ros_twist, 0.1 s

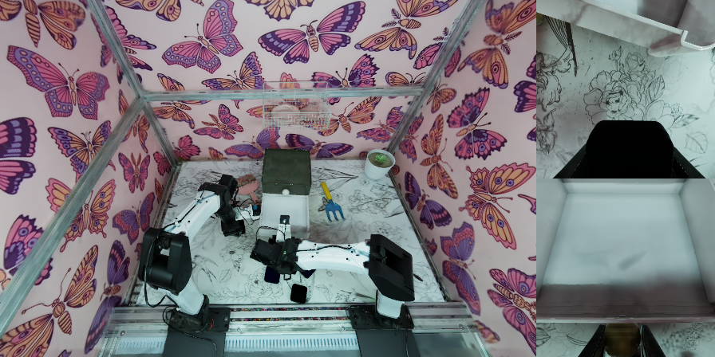R 245 12 107, 74 -8 -67, -9 -100 1, 30. L 292 189 111, 0 -22 -98, -98 -19 4, 57. Camera -105 61 898, 63 0 -78, -1 -100 -2

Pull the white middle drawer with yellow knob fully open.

right_twist: {linear: {x: 0.002, y: -0.002, z: -0.008}, angular: {x: 0.00, y: 0.00, z: 0.00}}
right_gripper: {position: 0.050}
left_twist: {linear: {x: 0.060, y: -0.081, z: 0.118}, angular: {x: -0.02, y: -0.11, z: -0.18}}
left_gripper: {position: 0.015}
